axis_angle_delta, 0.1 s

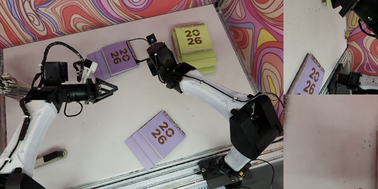R 484 -157 101, 71 -8 -70, 12 -97 23, 48. L 361 58 176, -5 -91 -41, -11 -40 91, 60. Camera 142 4 790, 28 -7 -96, -25 -97 0

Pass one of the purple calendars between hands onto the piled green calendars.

right position: 1.6 2.7 -1.2; rotation: 0.97 0.18 0.13 15.2; gripper: 4.9
left position: -0.1 -0.1 0.1; rotation: 0.11 -0.65 -0.75 0.3; gripper: 6.0
